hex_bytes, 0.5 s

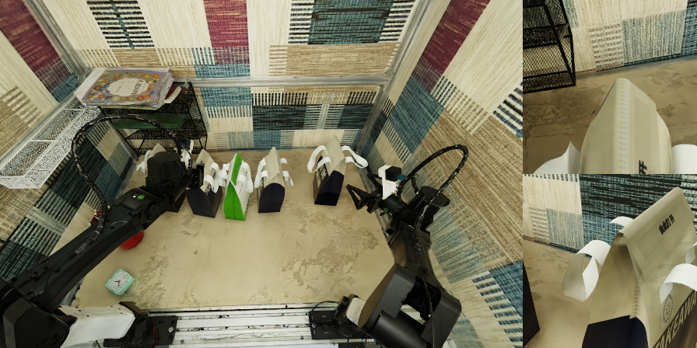R 313 548 409, -52 12 85, 86 2 52, 91. L -225 516 457, 9 43 90, 98 10 -15, 56. Camera 794, -1 78 63, 100 1 0

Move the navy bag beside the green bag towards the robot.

80080080080080080000075280F88F7FB8117FC610
